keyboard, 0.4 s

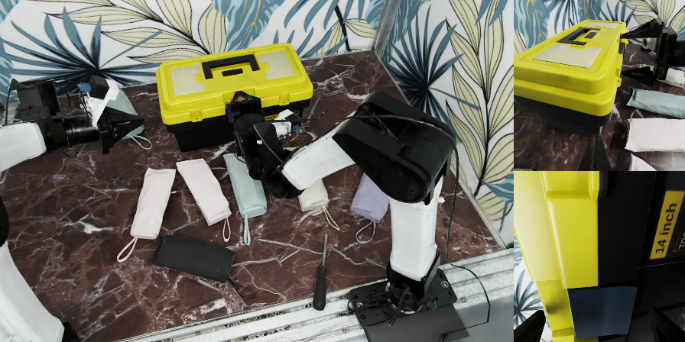R -37 586 552, -24 19 95, 6 98 -18, 94. L -260 566 508, 83 30 46, 49 -2 -87, 0. Camera 722, 0 83 56, 100 0 0

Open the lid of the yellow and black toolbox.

R> a1 r1 w4
